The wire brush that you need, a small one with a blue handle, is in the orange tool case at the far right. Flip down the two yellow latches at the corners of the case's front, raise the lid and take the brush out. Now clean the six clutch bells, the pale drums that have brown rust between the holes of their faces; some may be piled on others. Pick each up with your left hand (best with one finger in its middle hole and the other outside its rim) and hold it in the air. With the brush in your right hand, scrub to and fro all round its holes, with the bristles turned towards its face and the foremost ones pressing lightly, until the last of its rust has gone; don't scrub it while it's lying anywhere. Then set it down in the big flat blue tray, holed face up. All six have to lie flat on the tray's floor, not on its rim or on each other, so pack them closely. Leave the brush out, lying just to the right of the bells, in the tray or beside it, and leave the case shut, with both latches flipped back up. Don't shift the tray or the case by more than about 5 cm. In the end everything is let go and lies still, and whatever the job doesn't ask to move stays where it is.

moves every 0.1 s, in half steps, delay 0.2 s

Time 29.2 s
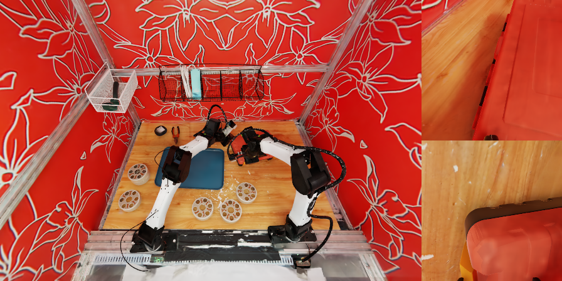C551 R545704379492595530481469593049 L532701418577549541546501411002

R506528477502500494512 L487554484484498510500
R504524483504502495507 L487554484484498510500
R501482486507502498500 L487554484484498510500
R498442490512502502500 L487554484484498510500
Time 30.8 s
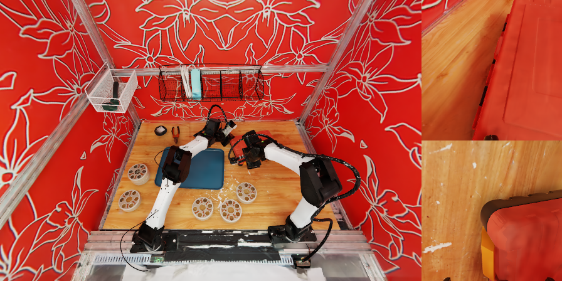C551 R546700374493592537480462590066 L532701418577549541546501411002

L487554484484498510500
L487554484484498510500
R526498509494500498467 L492524488489498507500
R553496518490500497467 L498494493496500502500
R570494522485500496481 L501468496501500498500
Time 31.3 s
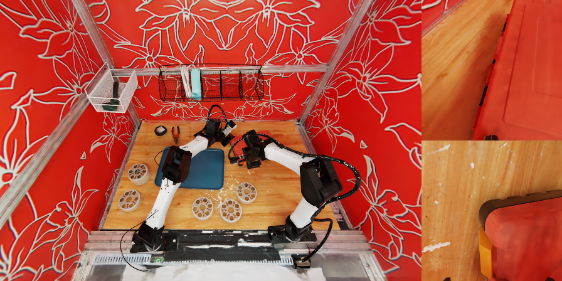C551 R546700374493593537481462591059 L532701418577549541546501411002

R580502522478496495500 L500448497
R578514512472492493500 L497430497
R567522506471490494500 L497418497
R570526500468488495500 L484408479
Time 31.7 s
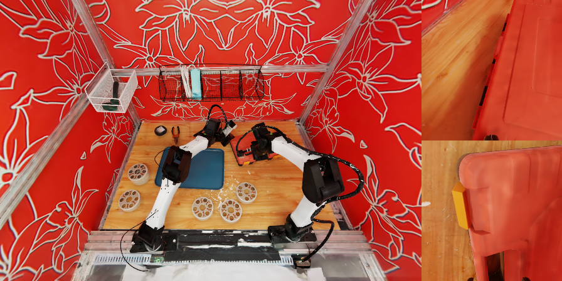C551 R557694381496593536485464592034 L532701418577550540546501411002

R571526502467488496500 L472400461507500495500
R562526500468490497500 L470396457509500495500
R542548493474490500500 L485394467505492481540
R520568482479488501500 L504388480503484468540
